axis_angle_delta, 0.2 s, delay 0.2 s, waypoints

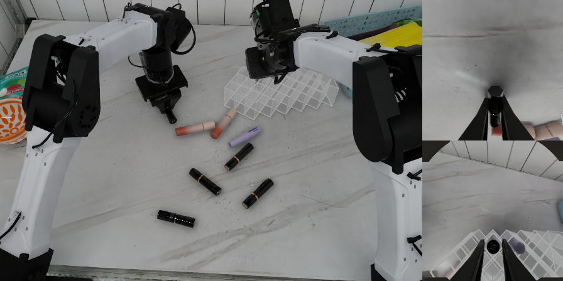R 522 -97 78, 60 16 -79, 27 -96 1, 32. L 441 124 16, 0 -1 -100, 47 -88 0, 20. Camera -149 -21 728, 57 4 -82, 6 -100 -1

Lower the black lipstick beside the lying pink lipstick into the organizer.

right position: -1.2 0.1 4.7; rotation: 0.31 -0.94 -0.15 4.6; gripper: 3.3
left position: -0.1 -0.7 4.2; rotation: -0.96 0.00 0.29 5.6; gripper: 0.8
